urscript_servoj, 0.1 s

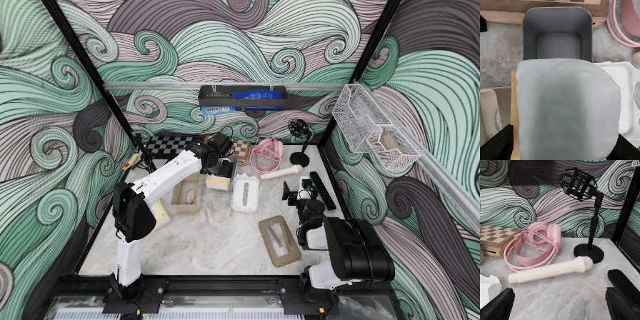R joints -3 90 11 74 -4 -1, 366 -308 142, 100 2 -9, 3 -100 1, 93. L joints -38 122 116 -63 -12 -26, 415 27 168, 42 -6 -91, -17 -99 -1, 85. Camera -58 -63 799, 65 0 -76, 0 -100 0
servoj([-0.0436, 1.5762, 0.1909, 1.2911, -0.0646, -0.0135]) # right
rq_move(0) # right
servoj([-0.6581, 2.1216, 2.0274, -1.0915, -0.2105, -0.4491]) # left
rq_move(21) # left

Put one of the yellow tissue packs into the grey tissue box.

servoj([-0.6554, 2.1306, 2.0559, -1.0820, -0.2137, -0.4460]) # left
rq_move(26) # left
